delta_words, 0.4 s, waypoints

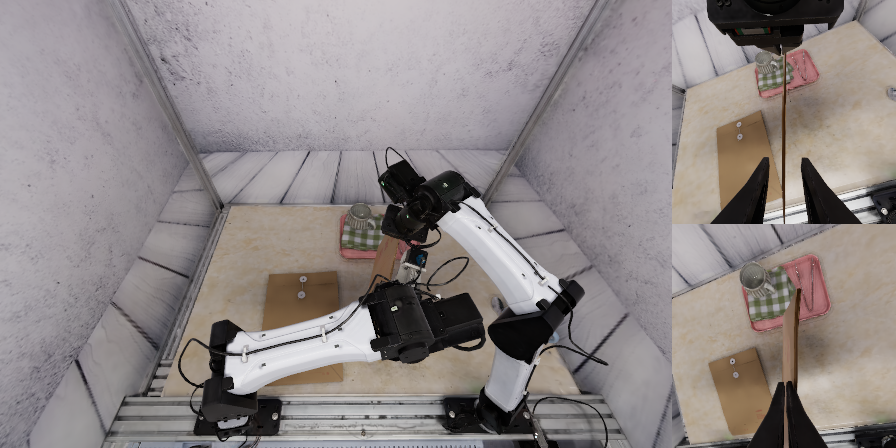R 154 517 425, -3 90 43, 95 16 -28, 1. L 113 506 250, 7 68 73, 94 19 -27, 30. Camera 802, -1 75 66, 100 1 0

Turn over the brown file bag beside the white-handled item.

R close 1 L left 3 down 37 away 19 tipaway 0 open 1
